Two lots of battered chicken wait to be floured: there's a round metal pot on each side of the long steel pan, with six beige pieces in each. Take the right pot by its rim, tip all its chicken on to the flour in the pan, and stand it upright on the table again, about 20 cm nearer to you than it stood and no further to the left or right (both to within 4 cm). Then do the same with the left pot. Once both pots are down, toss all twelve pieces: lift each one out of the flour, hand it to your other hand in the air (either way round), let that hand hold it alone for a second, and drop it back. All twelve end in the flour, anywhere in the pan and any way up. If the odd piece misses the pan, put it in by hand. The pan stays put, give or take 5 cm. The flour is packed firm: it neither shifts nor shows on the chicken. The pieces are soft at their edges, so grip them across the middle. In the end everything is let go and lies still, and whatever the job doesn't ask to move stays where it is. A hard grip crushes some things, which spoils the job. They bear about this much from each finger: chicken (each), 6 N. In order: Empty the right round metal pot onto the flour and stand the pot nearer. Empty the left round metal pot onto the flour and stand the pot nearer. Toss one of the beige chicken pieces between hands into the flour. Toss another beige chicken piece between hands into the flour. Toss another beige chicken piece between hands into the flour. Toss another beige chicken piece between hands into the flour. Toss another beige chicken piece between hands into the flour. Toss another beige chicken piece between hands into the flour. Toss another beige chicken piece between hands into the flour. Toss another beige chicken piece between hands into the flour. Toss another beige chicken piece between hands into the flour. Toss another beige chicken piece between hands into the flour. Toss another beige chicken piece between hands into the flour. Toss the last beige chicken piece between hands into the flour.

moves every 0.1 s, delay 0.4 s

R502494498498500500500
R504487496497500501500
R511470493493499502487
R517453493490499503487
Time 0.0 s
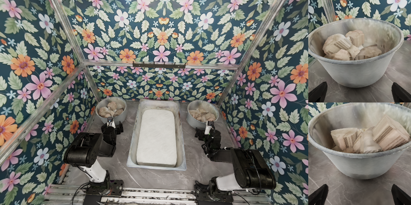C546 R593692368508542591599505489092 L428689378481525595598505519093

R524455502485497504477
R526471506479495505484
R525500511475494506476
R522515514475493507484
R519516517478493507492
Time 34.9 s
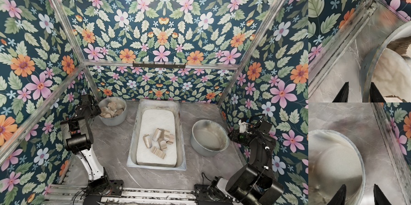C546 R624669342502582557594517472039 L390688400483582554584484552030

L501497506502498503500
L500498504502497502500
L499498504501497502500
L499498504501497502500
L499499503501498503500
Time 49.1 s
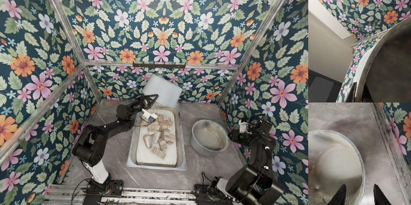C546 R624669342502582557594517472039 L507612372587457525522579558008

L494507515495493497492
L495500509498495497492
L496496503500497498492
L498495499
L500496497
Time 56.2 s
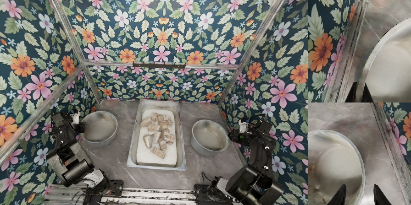C546 R624669342502582557594517472039 L382678362491577563598497518008

L521526497496498482492
L522528496495499483492
L523529495495499483492
L523529495495499483492
L523525495496499483492
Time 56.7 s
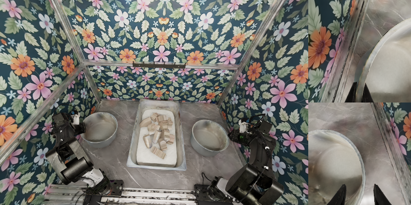C546 R624669342502582557594517472039 L382680362491579560598495520008

L523524495496500483492
L523524495495501484492
L523523494495501484492
L523523494495501484492
L523523494495501484492
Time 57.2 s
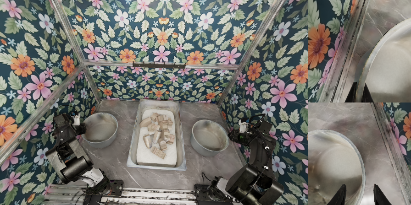C546 R624669342502582557594517472039 L382683362491579561597494522008

L522521494495501485492
L519516494495501488492
L515511494496501491492
L512507495497501494492
L509505495497501495492
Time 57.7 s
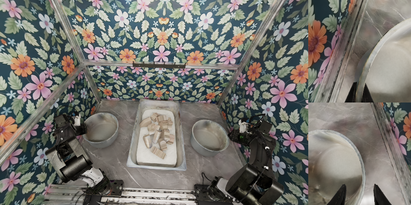C546 R624669342502582557594517472039 L383685362495580560597489522008

L506502497498501497492
L503500499
L501498501
L500498501
L499498501
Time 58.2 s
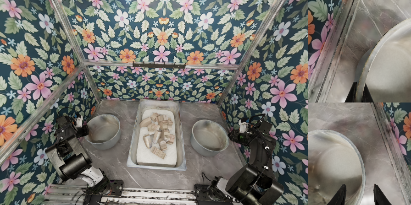C546 R624669342502582557594517472039 L387688360502582557596482523008

L499498501
L499498501
L499498501
L499498501
L499498501
L499498501
L499498501
L499498501
L499498501
L499498501501500500531
L499498501501500500531
L498499500500500500523
L497503497
L497504496498498502500
L497505496497498502500
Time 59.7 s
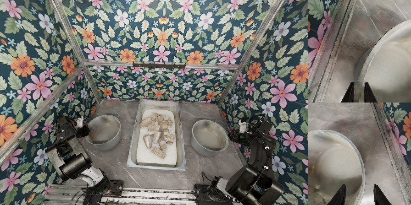C546 R624669342502582557594517472039 L388688360504582557596480521026

L497505496498498501500
L497505496498498501500
L498504497
L499504497
L500504498
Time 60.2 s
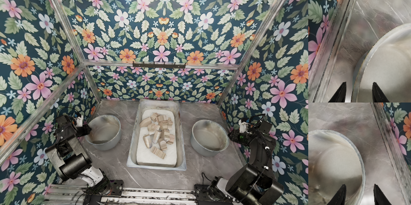C546 R624669342502582557594517472039 L388687361505581558596480520037

R497499500500499499500 L501501497
R496499500500498499500 L501498497
R485498499500492499500 L501484492
R474497498500487498500 L502471486
R462497496499480497500 L503457482500502500500
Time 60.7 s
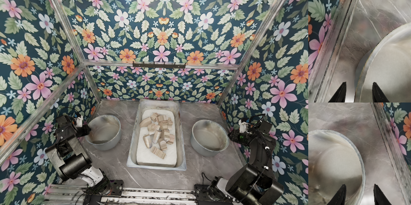C546 R624669342502582557594517472039 L387688361503582557596481522037

R455497495499477498500 L504447483502503502500
R463500494498481499500 L506457487502504501500
R460501493498480500500 L522470492500510499500
R455501493497477500500 L534479496499516499500
R463501493498482501500 L530484499500514499500
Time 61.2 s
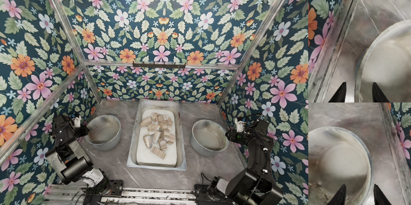C546 R618667343499581558598513483039 L387681357502583556595482524037

R463500493498481500500 L537483505502518500500
R462498493498481500500 L541483509502520501500
R464499493498482500500 L538485510503519501500
R463497493498481500500 L540484511503520502500
R462495493499480499500 L541484510503521502500
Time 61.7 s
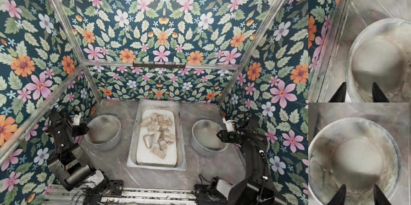C546 R605666343488582556599510507039 L393673354506584555597483515037

R466495494499482499500 L537485509503519502500
R465492495500482499500 L539485509503520502500
R465490495501481498500 L541484509503521502500
R468490496501483498500 L537484509503519502500
R468491495500482498515 L538484509503519502500
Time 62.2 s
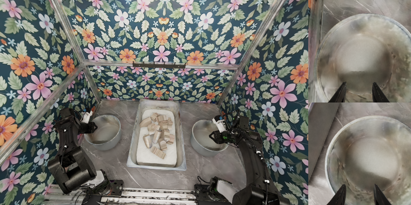C546 R591667341477584549595509530039 L407671357517584551599485492037

R467492495500482497515 L539485509503520502500
R471493496499484497508 L535487508503518502500
R470495496499483497514 L537488508502519502505
R469495496498482497514 L538490508501519502505
R472496496499484497508 L534491508500518501500
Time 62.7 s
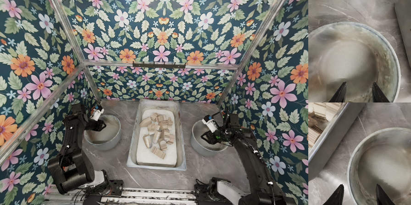C546 R578664341468584544586507551049 L421669360526584547595488470037

R470495496499483497513 L535492508500518502514
R469495496499482496512 L537493508500519502514
R472496496499484496507 L533493507500517502508
R470496496499483496500 L536492508500519502514
R469496495499482496500 L536492508500519503513
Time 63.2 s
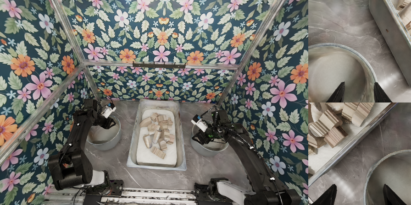C546 R565663340461585535572504569070 L436666363534584541585491448045

R472496496499484497500 L532493507500517503507
R472496496499484497500 L535494506500519503512
R472497495498483496500 L536494506499519503512
R474496496499485496500 L532494506499517502506
R481498497499488497500 L535495505499519502500
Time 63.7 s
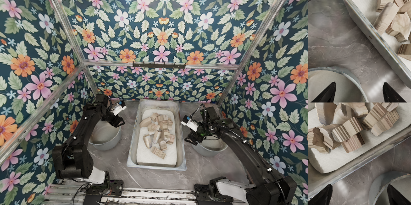C546 R552661339456586526554502584080 L450665366541585533571493430068

R489499496499491497500 L533495504499518502500
R492499496498493498500 L532495504499518502500
R494499497498495498500 L530496503499516502500
R496500497498497498500 L524496501499514502500
R497500496498497499500 L520497500499512502500
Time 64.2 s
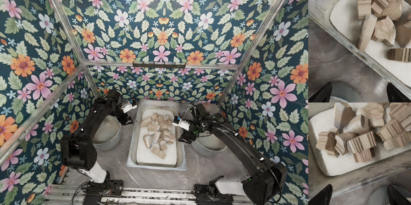C546 R542660339455587518538501592080 L463663369544587523554495416079

R498500497 L517497499499511501500
R498500497 L514498499498509501500
R498500497 L512498499498508501500
R498500498 L512498499498508501500
R499500498 L511499498498507501500
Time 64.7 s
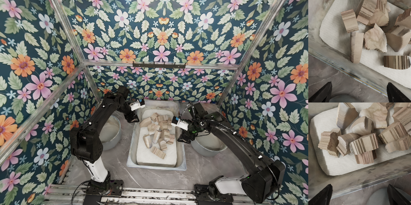C546 R541660339455588516535501594080 L473662372545588516540496408079

L511499498499507501500
L510499498499506500500
L508499498499505500500
L505499498499504500500
L504499498498503500500
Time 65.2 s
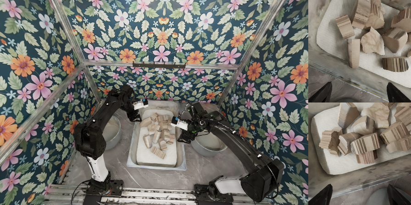C546 R541660339456589514534502594080 L477661373545588512532497405079

L503499497498503500500
L503499498499503500500
L503499497499503500500
L503499498
L503499499
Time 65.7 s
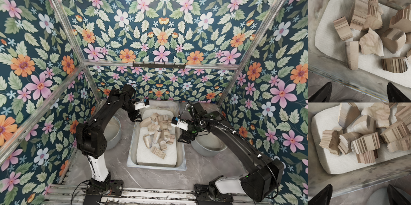C546 R541660338456589514533502594080 L479661373545588511530497405079

L502500499
hold
hold
hold
hold
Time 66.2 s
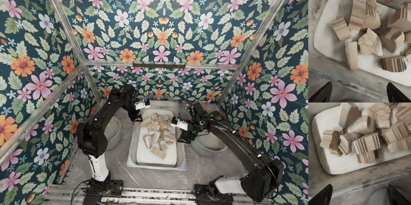C546 R541660338455588514533502594080 L479661373545589510528496404079

R500498505502500501500 L502498502499500501475
R500496509504500503500 L504496504499499503475
R499494523508500507500 L510501511499498510486
R497492536512499512500 L513508516499496516500
R495495547515499514500 L513522517498494520500
R492499551517497515500 L508532516498491522500
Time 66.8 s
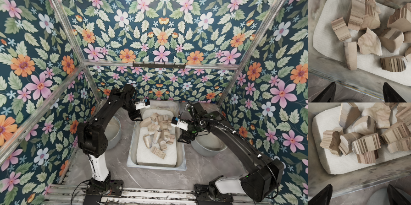C546 R540660338455588513533502594080 L479661372545589509527496404068

R491503540514497513500 L499529512498491519500
R490505540514497513500 L493522510500491516500
R489503540514497513500 L491514509501492513500
R490503539514497513500 L491509507502493510500
R492503536513498511500 L494506506501495507500
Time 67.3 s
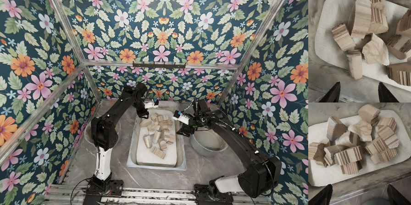C546 R540658351444579525533493594080 L489666378530595508526500403055

R493502530512498510500 L493504504501496505500
R494501526510499509500 L493502504501496504500
R496502522508499508500 L494501503501497503500
R498504518507499506500 L494501503501497503500
R499504515506500505500 L494501503501497503500
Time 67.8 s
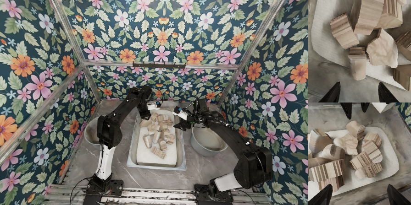C546 R537660364433567534532485593080 L489671380519598509530503405055

R500505513505500504500 L495501502501497503500
R500505512504500504500 L497501501
R500506513503501504500 L498501501
R501507511502501504500
R502507507501501503500
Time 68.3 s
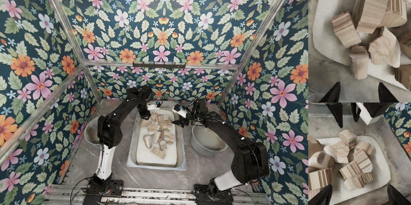C546 R536659371428558538532478592080 L488671380517598510532504405055

R503507504
R503506503
R503507502
R504508502
R503507502
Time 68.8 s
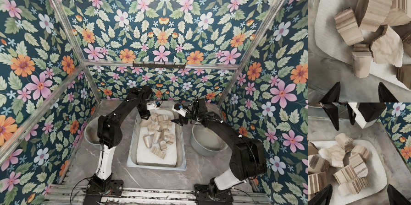C546 R535659374426554540531475592080 L488671381515598511533506406055

R502504502
hold
hold
hold
hold
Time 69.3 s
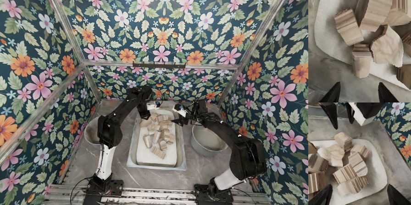C546 R536661375425553540532476591080 L488671381515598511533506406055

L502508500498501499500
L503515501497501499500
L505525503497501499500
L506531502497501499500
L506532503
L506522503
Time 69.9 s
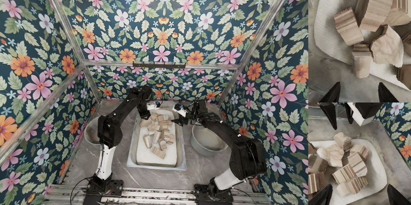C546 R536661375425553541533476591080 L488672381515598511533505406055

L507517504500501497500
L507514504501501497500
L506515502
L505516501
L505514501
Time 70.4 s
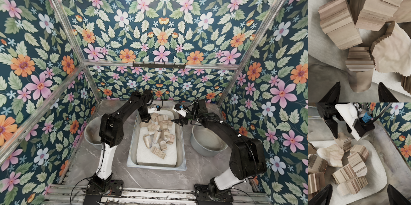C546 R536661375425553541533476591080 L488681381513599507533502406055

L505513501
L505513500
L505514500
L504511499
L503508499
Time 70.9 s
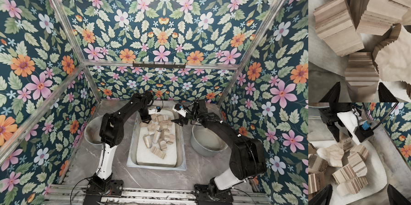C546 R536661375425553541533476591080 L489686382514599508533503406055

L503505499
L503504498
L502504498
L502504498
L502504498
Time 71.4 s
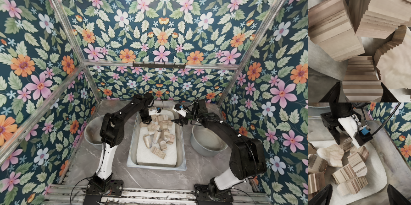C546 R536661375425553541533476591080 L490688383514599508532503405055

L501503498
L501501499
hold
hold
hold
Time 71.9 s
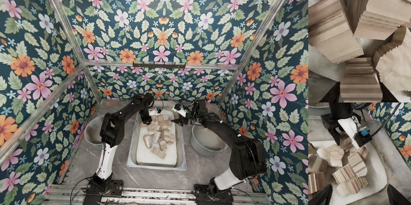C546 R536661375425553541533476591080 L490689382515599507532502405055

L499499501
L499499502
L499499502
L499499502
L500499503500500500485
L500499503500500500485
L500498503501500500492
L499497503
L499496502
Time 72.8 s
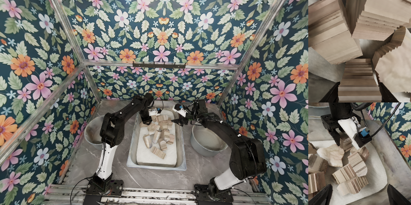C546 R536661375425553541533476591080 L490690382516598507532502405051

L499497502
L500497501501500500494
L500497501501500500494
L500497501
L499497501
L500497501
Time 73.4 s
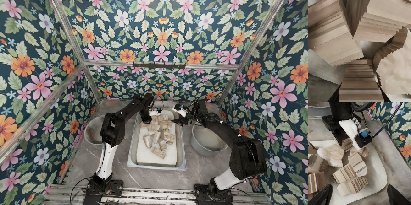C546 R536661375425553541533476591080 L490690382516598507532502405039

L500498501
L500498501
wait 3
R500500499 L499495500
R500500498501500501500 L499491500
R500500495503499502500 L500482500500501499500
R500498494505499504500 L501476498500502498500
R498491494508498506500 L505475496502507495500
R496483495510497507500 L509478492502511492500
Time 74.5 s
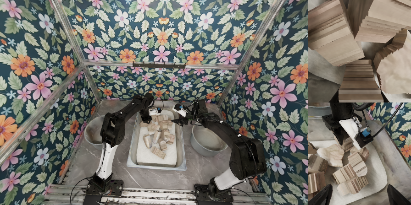C546 R536661375425553540533476591080 L491689383516598508532502405037

R493480496511497508500 L513479490504516488500
R492481497511497509500 L517476490507519485500
R491484497510497509500 L519475491508521483500
R489484498510497509500 L520475494509521482500
R488482500510497509500 L522476496510522481500
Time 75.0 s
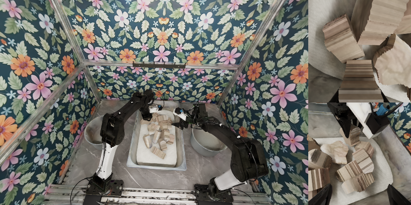C546 R536665372424551540532476592080 L493683384520597509527503404037

R487482501511497510500 L521477495510522481500
R486482501511497510476 L522476494510523480500
R485484501510497509476 L523475494510523479500
R485484503510497509487 L523473493510523479500
R485486504509497509500 L523473492510523479500
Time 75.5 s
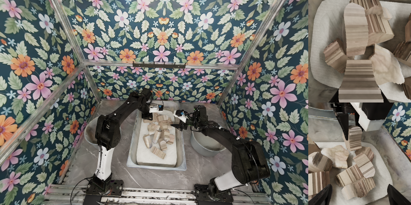C546 R534666371420543542532472591080 L498676381539592509505508400037

R486490504508497509500 L523473492510523480500
R488494504507497508500 L521474491510521481500
R489494503506497506500 L517476492508518483500
R490492503506498506500 L515478493507515485500
R491492502505498505500 L512480494506513486500
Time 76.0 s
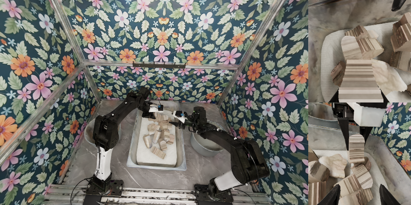C546 R531663371416533543532466588056 L504671380557582506485517402037

R491494501504498505500 L512480496506512487500
R492496501503498505500 L512480496506511487500
R493497501503498504500 L510483497505509489500
R493497501503498504500 L509485498504509490500
R493496501503498503500 L509486498504509490500
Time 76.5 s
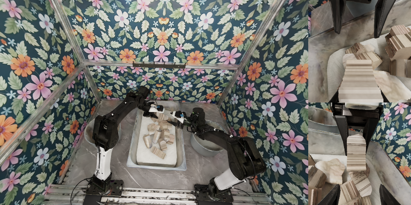C546 R529663372413525543532463587056 L509666378569572498470527409037

R494496500502499503500 L507488498503507491500
R494497500 L505495498500505493500
R495497500 L504498498499503495500
R495498500 L503499499499503495500
R497499500 L503499499499503495500
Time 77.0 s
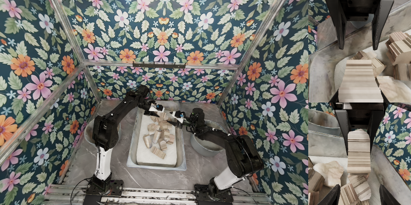C546 R528663373412522543532461586056 L512661378575566496464535413037

R498499500 L503499499499503495500
L503500499499502496500
L502502499
L502503499
L500505499
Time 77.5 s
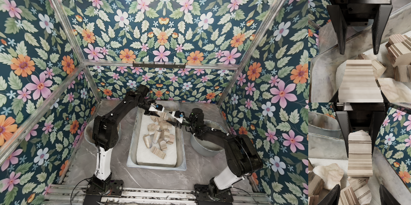C546 R527662373412520542532461586056 L512660378576565495463537414037

L499506499
L499505499
L499503500
hold
hold
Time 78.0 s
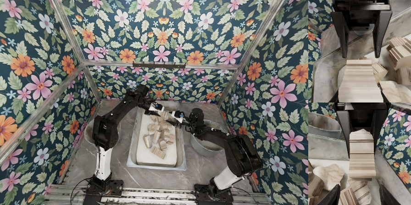C546 R526662373411519542533461586056 L513659378579561494463538415037

hold
R496501502499500498500
R492501504498500497500
R485502508498500497500
R482500513
R483498514
R488497513501502498500
R491495511
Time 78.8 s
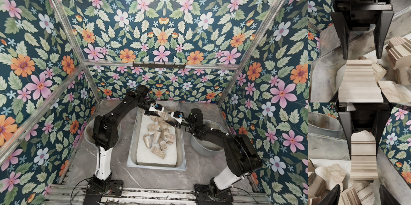C546 R525663372411521541531463587056 L513660377579561493463537415037

R492495511
R492495510
R492496510
R493495510
R494494509
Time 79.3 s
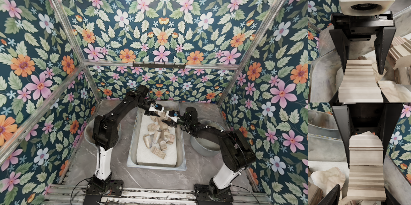C546 R519665375411523540530463588056 L513660377579561493463537415037

R494493509
R496492508
R497491507
R499491507
R499491506
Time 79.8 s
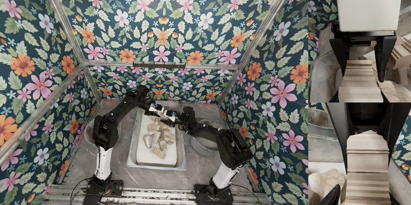C546 R516667377412525540530463588056 L513660377579561493463537415037

R499491506
R499492505
R500495503
R500498502
hold
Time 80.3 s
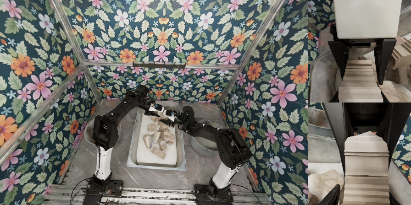C546 R515666377412524541530463588056 L513660377579562493463537415037

hold
hold
hold
hold
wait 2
R500500500500500500484
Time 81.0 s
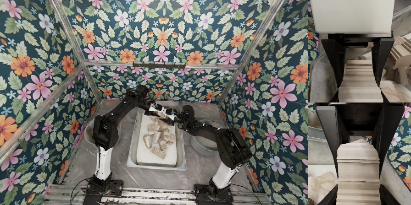C546 R515664379412523542531462587056 L513660377578562493463537415037

R500500500500500500484
R500500500500500500491
hold
hold
hold
R500500500500500500495
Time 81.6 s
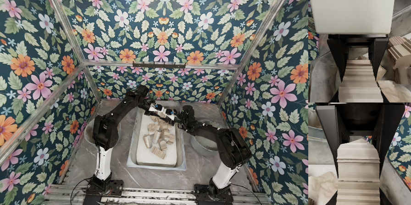C546 R515664379412524542531462587041 L513660377578562493463537415037

R500500500500500500495
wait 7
L500500500500500500515
L500500500500500500515
L500500500500500500509
R500497500
